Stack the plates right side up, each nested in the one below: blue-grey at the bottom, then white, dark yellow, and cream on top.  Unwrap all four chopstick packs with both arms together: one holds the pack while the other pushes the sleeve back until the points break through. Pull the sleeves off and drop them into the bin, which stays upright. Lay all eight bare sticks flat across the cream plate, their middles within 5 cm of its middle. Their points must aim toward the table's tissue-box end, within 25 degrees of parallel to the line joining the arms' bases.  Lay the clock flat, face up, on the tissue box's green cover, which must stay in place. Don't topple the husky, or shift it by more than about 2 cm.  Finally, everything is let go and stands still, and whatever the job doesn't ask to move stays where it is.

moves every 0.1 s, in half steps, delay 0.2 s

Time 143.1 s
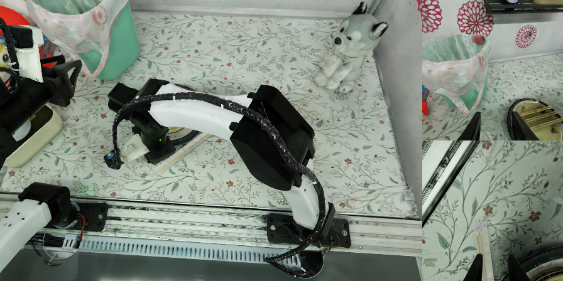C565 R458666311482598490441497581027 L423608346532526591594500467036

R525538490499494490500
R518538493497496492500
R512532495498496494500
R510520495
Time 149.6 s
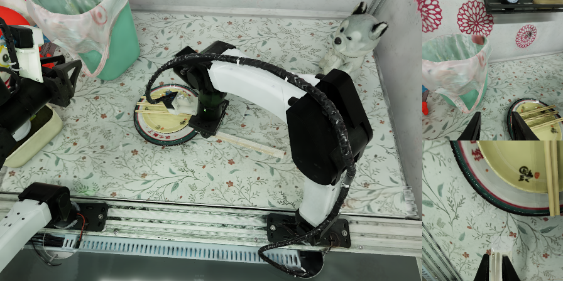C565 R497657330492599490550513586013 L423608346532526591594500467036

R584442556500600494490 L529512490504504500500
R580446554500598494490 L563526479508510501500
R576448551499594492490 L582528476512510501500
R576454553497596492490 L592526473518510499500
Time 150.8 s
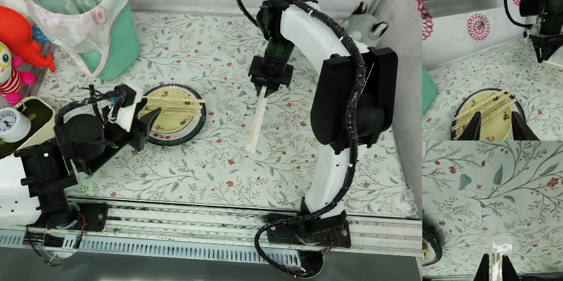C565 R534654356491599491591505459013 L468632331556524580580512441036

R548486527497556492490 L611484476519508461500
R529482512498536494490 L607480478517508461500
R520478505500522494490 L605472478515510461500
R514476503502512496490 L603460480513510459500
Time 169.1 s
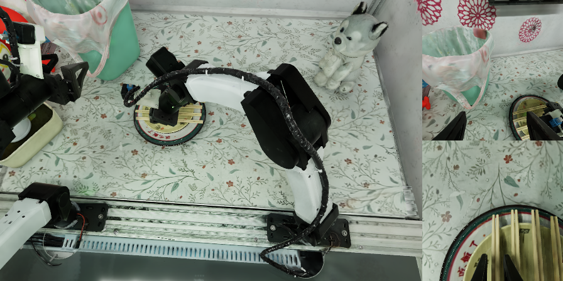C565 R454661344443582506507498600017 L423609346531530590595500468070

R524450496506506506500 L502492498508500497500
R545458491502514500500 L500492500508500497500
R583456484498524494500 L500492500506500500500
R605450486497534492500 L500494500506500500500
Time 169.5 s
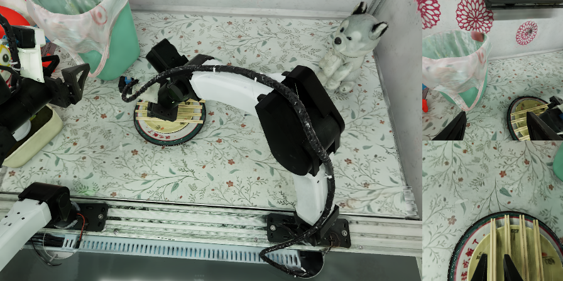C565 R457656342441580509509496600017 L423609346532529590594500467070

R631452480493540488500 L500492498
R641456476491544485500 L500494498
R642464474489544483520
R640470470489544483520
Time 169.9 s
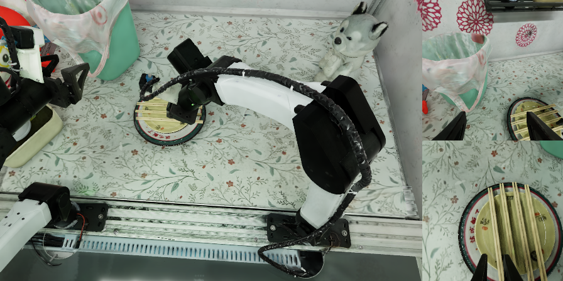C565 R475650340448584516526497597017 L423608346532526591594500467070

R644476465487544481532
R650478463485546481522
R646478463485544481522
R641480460485542481511
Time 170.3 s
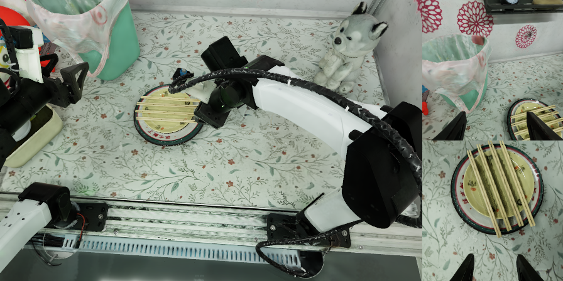C565 R496646337459588523547499588057 L423608346532526591594500467070

R625486459485536483507
R615488458485532483500
R586492464487524487500
R560494470489516491500
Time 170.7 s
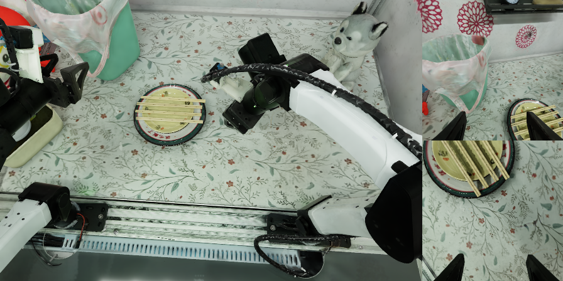C565 R516643334470592525564500577069 L423608346532526591594500467070

R534498473491508493500
R520498478494504496500
R513496483
R511494485
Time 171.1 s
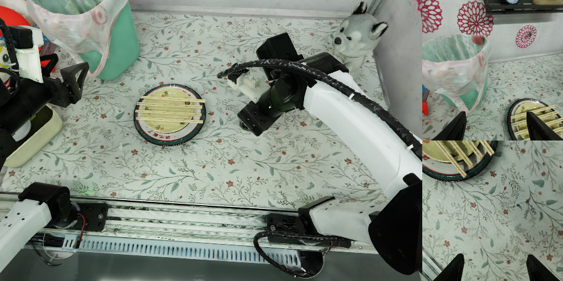C565 R522643332475594523569500573069 L423608346532526591594500467070

R509494487
R509494487
R507494489
R506496494
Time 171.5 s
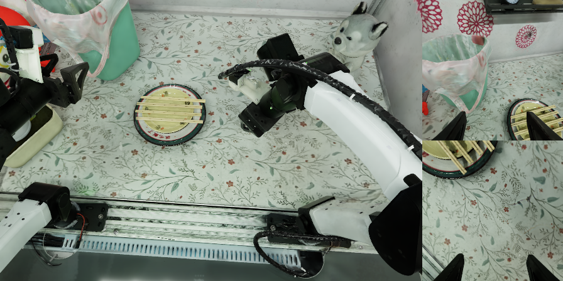C565 R523643331476594523569501572069 L423608346532526591594500467070

R502498496
hold
hold
hold
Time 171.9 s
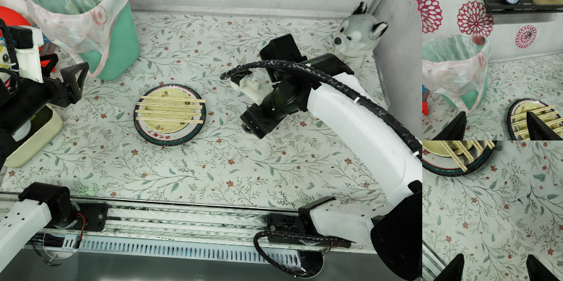C565 R524643330476594522570501572069 L423608346532526591594500467070

hold
hold
hold
hold
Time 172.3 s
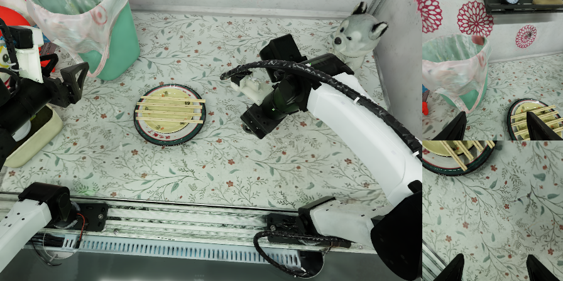C565 R524643330476594522570501572069 L423608346532526591594500467070

hold
hold
hold
hold
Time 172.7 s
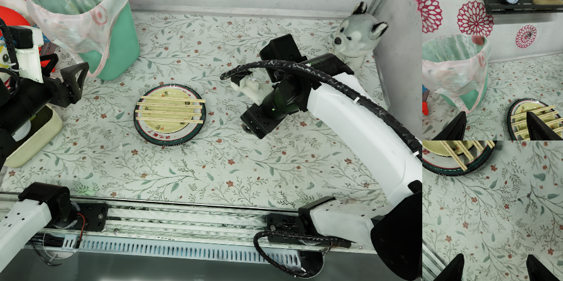C565 R524643330476594522570501572069 L423608346532526591594500467070

hold
hold
hold
hold
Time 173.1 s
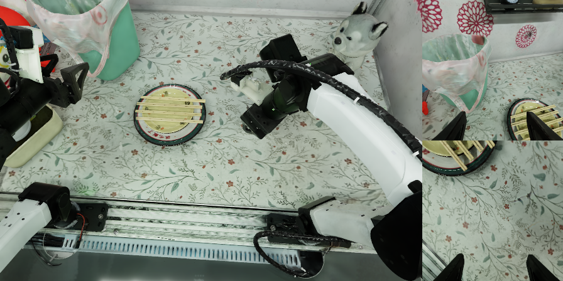C565 R524643330476594522570501572069 L423608346532526591594500467070

done
